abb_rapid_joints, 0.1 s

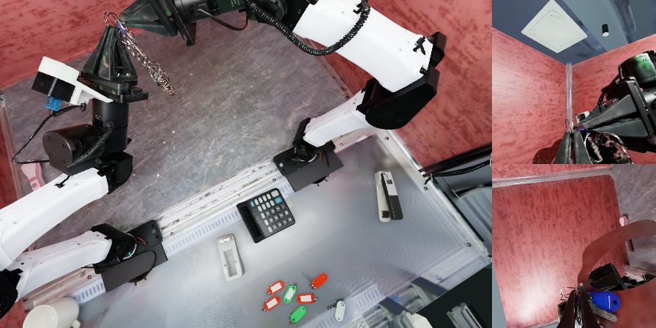R joints 40 69 87 -31 -26 91, 230 -16 448, 40 89 -22, -19 -15 -97, 2. L joints -52 74 37 79 -2 2, 221 20 437, 48 -58 66, -77 -64 -1, 2. Camera -142 -30 714, 27 -12 -95, -47 -88 -2
T_ROB_R: MoveAbsJ [39.9,69.4,87.0,-31.0,-25.7,91.2], vmax, fine, tool0;
T_ROB_R: g_MoveTo 1.9;
T_ROB_L: MoveAbsJ [-52.3,73.8,37.0,78.8,-2.0,1.6], vmax, fine, tool0;
T_ROB_L: g_MoveTo 2.5;

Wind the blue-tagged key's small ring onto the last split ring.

T_ROB_R: MoveAbsJ [41.2,70.0,87.3,-31.9,-26.2,91.8], vmax, fine, tool0;
T_ROB_R: g_MoveTo 0.0;
T_ROB_L: MoveAbsJ [-51.6,73.1,38.3,78.0,-1.4,1.2], vmax, fine, tool0;
T_ROB_L: g_MoveTo 0.0;
